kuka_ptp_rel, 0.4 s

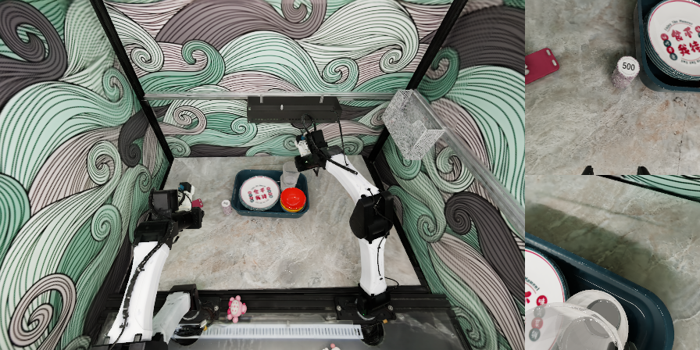R joints 18 125 119 -47 -7 -1, 531 -109 182, 54 29 -79, 38 -92 -8, 7. L joints 5 53 54 -51 13 0, 260 284 214, 64 -19 -74, -8 -98 18, 29. Camera -125 53 884, 65 0 -76, 0 -100 0

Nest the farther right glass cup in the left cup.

R: PTP_REL {A1 -0.03, A2 0.04, A3 -0.01, A4 0.00, A5 -0.19, A6 -0.10}
R: GRIP(0.0)
L: GRIP(29.6)
